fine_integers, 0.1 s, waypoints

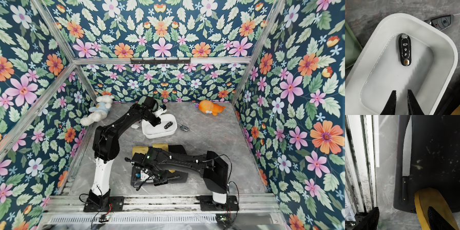R 109 -5 108, 2 -11 -99, 99 17 1, 67. L 463 33 105, 28 -38 -88, -77 -63 3, 17. Camera -112 -63 889, 63 0 -78, -1 -100 -1
10949,-495,10787,19704,23292,-1021,6741,46328,3335,10525,25738,-12110,6226,1715

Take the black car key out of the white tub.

10888,-498,10773,19691,23362,-848,6764,48306,320,10525,25749,-12078,6338,5786
